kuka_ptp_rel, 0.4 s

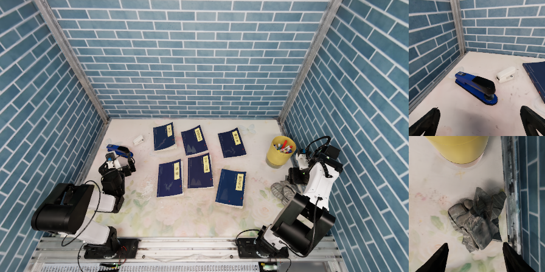R joints -41 79 65 -60 -10 -35, 237 -471 146, 32 -4 -95, -9 -100 1, 66. L joints -3 88 11 67 -22 -2, 353 346 118, 93 32 -17, 32 -95 -3, 94. Camera -134 -58 887, 64 -1 -77, -1 -100 1

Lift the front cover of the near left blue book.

R: PTP_REL {A1 0.02, A2 0.05, A3 0.15, A4 -0.27, A5 0.05, A6 0.00}
R: GRIP(65.9)
L: GRIP(94.3)
